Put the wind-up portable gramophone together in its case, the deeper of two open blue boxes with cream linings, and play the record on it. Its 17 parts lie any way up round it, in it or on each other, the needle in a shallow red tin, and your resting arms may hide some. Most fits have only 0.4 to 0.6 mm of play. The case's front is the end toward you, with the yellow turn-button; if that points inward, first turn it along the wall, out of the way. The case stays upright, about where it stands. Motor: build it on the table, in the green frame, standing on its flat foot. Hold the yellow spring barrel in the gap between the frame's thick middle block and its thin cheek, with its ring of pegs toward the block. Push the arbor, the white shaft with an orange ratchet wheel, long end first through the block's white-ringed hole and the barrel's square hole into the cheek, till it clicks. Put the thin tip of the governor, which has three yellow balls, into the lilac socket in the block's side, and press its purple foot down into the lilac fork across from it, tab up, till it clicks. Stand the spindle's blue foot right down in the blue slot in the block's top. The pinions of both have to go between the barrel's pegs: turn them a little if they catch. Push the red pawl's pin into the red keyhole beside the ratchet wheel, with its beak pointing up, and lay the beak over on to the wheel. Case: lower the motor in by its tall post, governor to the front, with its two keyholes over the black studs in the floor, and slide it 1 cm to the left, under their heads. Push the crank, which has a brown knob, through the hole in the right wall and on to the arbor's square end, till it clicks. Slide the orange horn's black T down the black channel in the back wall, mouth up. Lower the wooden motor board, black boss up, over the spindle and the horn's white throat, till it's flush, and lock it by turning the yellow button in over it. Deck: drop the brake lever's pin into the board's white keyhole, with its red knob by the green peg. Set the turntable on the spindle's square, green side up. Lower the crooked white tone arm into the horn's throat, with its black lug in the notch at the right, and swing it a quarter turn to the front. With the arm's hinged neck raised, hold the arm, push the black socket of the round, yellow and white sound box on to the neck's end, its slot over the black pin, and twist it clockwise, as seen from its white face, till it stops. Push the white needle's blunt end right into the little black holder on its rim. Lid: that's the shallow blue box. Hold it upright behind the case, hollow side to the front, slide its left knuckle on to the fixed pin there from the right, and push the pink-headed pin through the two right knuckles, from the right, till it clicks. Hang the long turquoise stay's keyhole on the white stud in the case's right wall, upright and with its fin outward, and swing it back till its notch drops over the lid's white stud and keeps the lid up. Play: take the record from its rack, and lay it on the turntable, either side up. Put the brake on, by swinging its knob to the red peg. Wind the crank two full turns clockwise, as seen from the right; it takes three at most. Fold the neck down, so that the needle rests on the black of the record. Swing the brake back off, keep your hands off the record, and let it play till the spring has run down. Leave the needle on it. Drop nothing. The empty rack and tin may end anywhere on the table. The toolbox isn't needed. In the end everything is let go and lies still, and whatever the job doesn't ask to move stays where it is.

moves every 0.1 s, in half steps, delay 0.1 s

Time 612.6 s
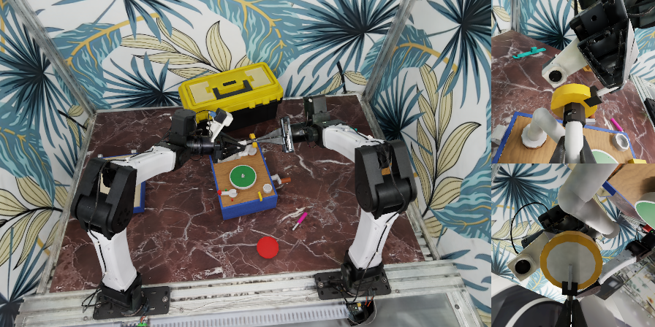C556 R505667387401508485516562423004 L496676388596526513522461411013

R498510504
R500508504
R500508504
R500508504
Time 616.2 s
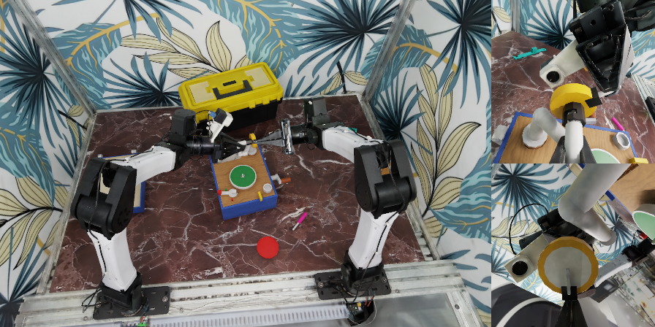C556 R505668388401508485516565426004 L496676388596526513522462410013

R504556528492516477497
R504556528494516477497
R504556528494516477497
R504556528494518477497
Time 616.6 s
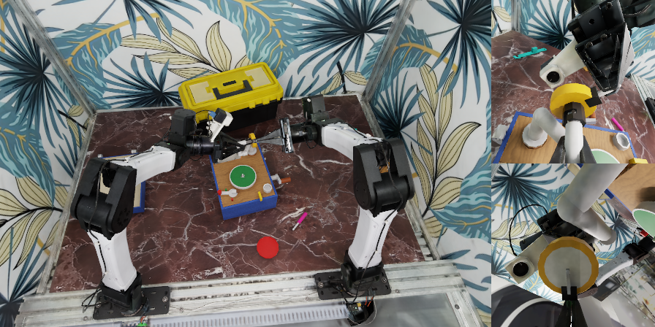C556 R505668388402509485517564425004 L496676389596526513523461411013

R504556528494518477497
R504556528494518477497
R502540520495512486497
R503522512497508492497
R501512508498504496497
R502502502498500498497
R502502502498500498514
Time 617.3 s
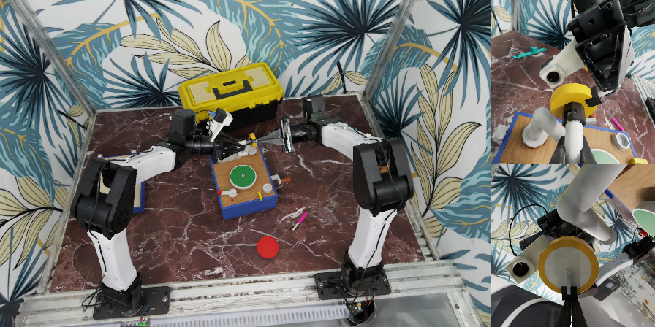C556 R505668388402509485517564425004 L496676389596526513523461411013

R502502504498502498511
R502502502498500500508
hold
hold
